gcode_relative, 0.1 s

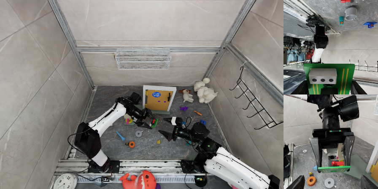R 167 -63 283, 42 90 -8, 90 -43 0, 80. L 200 -3 243, -34 -81 -48, 92 -40 2, 59. Camera -120 63 901, 64 0 -77, 0 -100 0

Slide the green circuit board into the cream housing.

T1 G91 G1 X0.3 Y0.1 Z-0.2 A0.0 B0.0 C0.0 S79.7
T2 G91 G1 X0.0 Y0.0 Z0.0 A0.0 B0.0 C0.0 S18.7
